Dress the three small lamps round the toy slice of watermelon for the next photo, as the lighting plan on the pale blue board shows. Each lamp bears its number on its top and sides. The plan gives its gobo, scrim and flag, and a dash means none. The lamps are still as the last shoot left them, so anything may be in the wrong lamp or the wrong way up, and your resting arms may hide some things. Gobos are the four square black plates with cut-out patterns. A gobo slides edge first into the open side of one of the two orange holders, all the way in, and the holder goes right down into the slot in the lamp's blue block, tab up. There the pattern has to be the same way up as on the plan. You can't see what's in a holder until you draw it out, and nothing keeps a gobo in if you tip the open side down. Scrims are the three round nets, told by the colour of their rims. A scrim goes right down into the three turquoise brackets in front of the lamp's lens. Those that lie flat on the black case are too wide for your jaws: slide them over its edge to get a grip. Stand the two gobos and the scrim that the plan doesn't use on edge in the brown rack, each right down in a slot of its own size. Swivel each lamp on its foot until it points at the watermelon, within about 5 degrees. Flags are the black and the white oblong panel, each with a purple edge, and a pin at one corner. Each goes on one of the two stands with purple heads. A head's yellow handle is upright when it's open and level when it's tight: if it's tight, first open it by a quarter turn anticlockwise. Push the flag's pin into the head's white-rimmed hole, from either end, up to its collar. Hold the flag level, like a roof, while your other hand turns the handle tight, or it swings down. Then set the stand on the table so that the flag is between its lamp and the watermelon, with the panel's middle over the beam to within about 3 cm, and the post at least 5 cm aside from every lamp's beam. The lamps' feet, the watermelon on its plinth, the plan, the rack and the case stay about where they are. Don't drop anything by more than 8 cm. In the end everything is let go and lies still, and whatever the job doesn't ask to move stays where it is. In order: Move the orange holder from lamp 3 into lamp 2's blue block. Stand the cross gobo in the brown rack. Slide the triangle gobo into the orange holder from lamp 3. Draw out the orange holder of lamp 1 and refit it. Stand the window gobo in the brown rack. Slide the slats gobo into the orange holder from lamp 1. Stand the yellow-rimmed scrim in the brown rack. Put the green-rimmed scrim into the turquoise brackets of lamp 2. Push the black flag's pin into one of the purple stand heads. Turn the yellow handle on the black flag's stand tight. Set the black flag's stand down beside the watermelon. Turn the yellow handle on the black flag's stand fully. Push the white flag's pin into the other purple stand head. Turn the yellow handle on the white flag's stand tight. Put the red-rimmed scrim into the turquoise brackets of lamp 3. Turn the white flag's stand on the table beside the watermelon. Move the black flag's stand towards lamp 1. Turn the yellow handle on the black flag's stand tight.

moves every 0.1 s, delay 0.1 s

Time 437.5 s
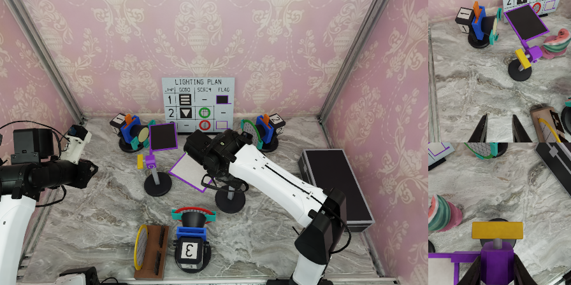C551 R518663357526587542584501446034 L418650353515577562597500477026

R500525498
R500526497
R499520497
R498514498502500503490
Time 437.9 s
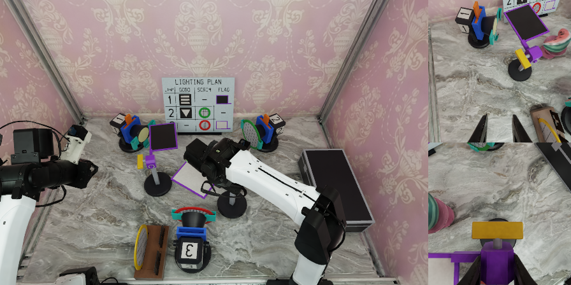C551 R519672357530587540584496446034 L418650353515577562597500477026

R497508499503500504490
R497505499503500504490
R498504498502500503490
R499505497
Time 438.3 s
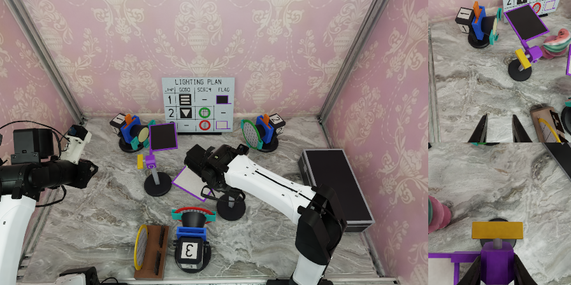C551 R518677357529586541584497446034 L418650353515577562597500477026

R498505497
R498504498
R498504498
R498504498
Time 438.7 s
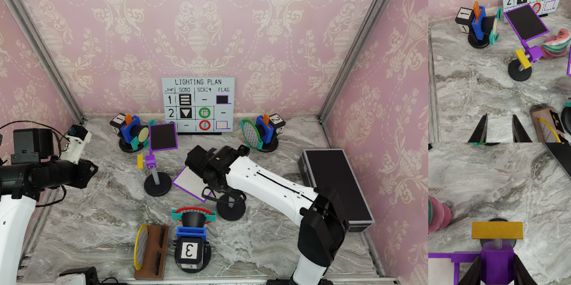C551 R519677357528586542584498446034 L418650353515577562597500477026

R498504498501500502522
R498504498500500502522
R497504498500500501520
R497513490493500500500
R499518487490499499500
